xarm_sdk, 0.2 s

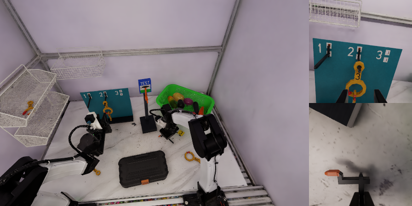R 351 -172 26, 11 11 -99, 59 -81 -3, 5. L 369 176 241, 99 2 13, 0 -99 13, 29. Camera -126 -65 822, 69 -5 -72, -8 -100 -1
right.set_servo_cartesian([351.0, -171.5, 26.3, -178.5, -8.9, 35.6])
right.set_gripper_position(49)
left.set_servo_cartesian([369.4, 176.1, 240.6, 44.8, -79.3, 135.8])
left.set_gripper_position(267)

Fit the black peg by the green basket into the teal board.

right.set_servo_cartesian([359.4, -171.5, 55.7, -174.4, -9.5, 29.6])
right.set_gripper_position(0)
left.set_servo_cartesian([349.7, 148.1, 240.4, 62.6, -76.2, 120.4])
left.set_gripper_position(274)
